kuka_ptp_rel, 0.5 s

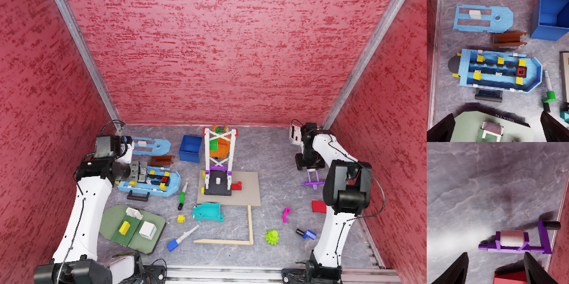R joints -5 120 97 -61 15 -4, 420 -383 83, 8 -27 -96, -4 -96 27, 63. L joints 8 69 69 -58 4 6, 298 334 229, 53 0 -85, 1 -100 0, 97. Camera -122 37 898, 65 1 -76, 2 -100 1

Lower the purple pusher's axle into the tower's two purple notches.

R: PTP_REL {A1 -0.06, A2 -0.09, A3 0.00, A4 0.03, A5 -0.11, A6 -0.39}
R: GRIP(63.3)
